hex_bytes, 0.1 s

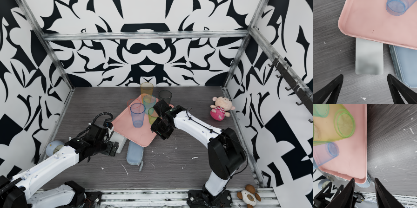R 0 769 414, -35 93 12, 79 36 -50, 38. L -254 800 366, 13 87 47, 95 2 -31, 90. Camera 883, 0 78 62, 100 0 0

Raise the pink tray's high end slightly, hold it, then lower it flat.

8038057FF7FF808803967800800800800800800000
